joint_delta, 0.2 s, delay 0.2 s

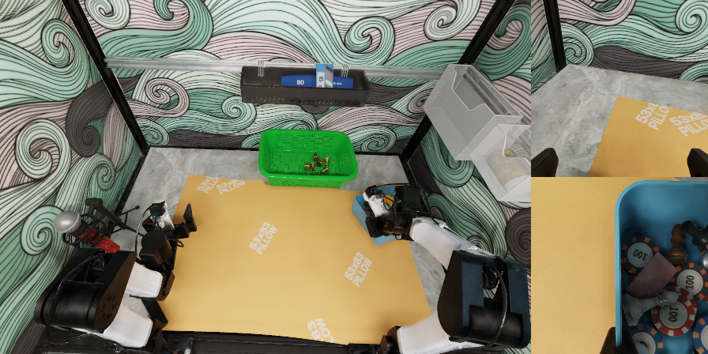R joints -9 93 53 -23 -14 -25, 373 -318 63, 48 17 -86, 35 -94 1, 3. L joints -3 92 9 75 -11 -6, 358 317 120, 98 14 -12, 15 -99 8, 94. Camera -58 18 814, 63 2 -78, 4 -100 1

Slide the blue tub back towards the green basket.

R490540595493506507497
